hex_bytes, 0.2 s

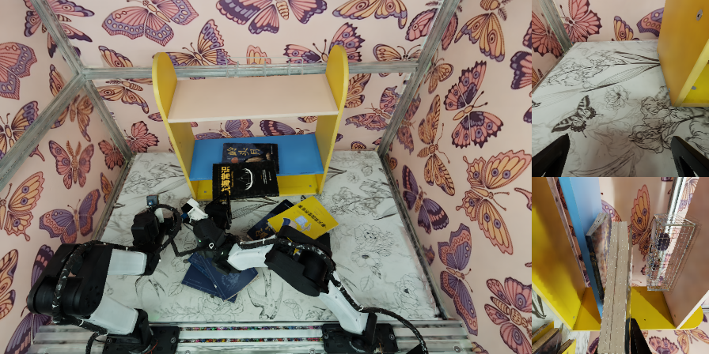R -134 688 493, 20 -1 98, 1 -100 -1, 14. L -374 800 505, -15 38 91, 99 9 13, 94. Camera 882, -1 77 64, 100 1 0

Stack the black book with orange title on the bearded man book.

84A7DB9307FF7F77FBFFF800800800800800800000
